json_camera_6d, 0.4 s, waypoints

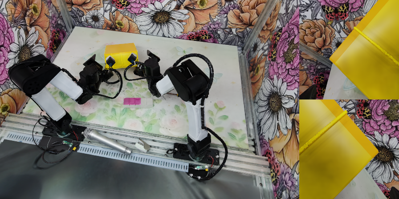R -33 -212 1018, -28 -70 65, 64 -65 -42, 91. L -243 -189 990, 7 -76 64, 67 52 54, 91. Camera 852, 2 -56 -83
{"right": {"position": [-0.033, -0.212, 1.018], "rotation": [-0.720, -0.297, -0.627, 0.635, -0.646, -0.423], "gripper": 0.091}, "left": {"position": [-0.243, -0.189, 0.990], "rotation": [0.742, -0.391, -0.545, 0.667, 0.515, 0.538], "gripper": 0.091}}

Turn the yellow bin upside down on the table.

{"right": {"position": [-0.051, -0.169, 1.036], "rotation": [-0.702, -0.314, -0.639, 0.611, -0.726, -0.314], "gripper": 0.091}, "left": {"position": [-0.242, -0.146, 1.015], "rotation": [0.712, -0.502, -0.491, 0.701, 0.551, 0.453], "gripper": 0.091}}
